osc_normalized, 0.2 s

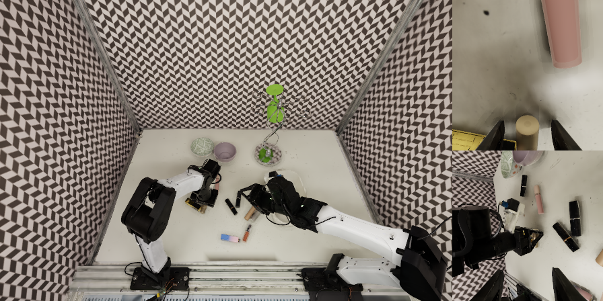R 245 -4 166, 50 66 -56, -16 -56 -81, 53. L 290 160 15, 8 -2 -100, -28 -96 -1, 47. Camera -115 70 877, 63 0 -78, 0 -100 0

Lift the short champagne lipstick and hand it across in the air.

[0.000, 0.000, 0.000, 0.000, 0.000, 0.000, -0.11, 0.002, 0.004, -0.001, -0.004, 0.004, -0.003, 0.93]
